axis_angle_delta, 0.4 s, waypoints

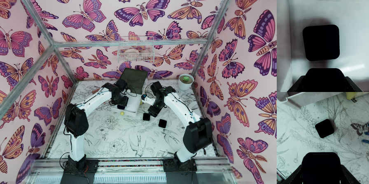R 295 -159 165, 11 20 -97, 82 -57 -2, 58. L 389 66 125, 24 -10 -97, -25 -97 4, 59. Camera -126 -66 895, 63 1 -78, -1 -100 -2

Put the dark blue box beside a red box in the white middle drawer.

right position: 0.0 -1.0 1.6; rotation: 0.51 -0.50 0.70 3.5; gripper: 5.4
left position: 0.0 0.6 -1.6; rotation: 0.66 -0.63 0.41 2.0; gripper: 5.5
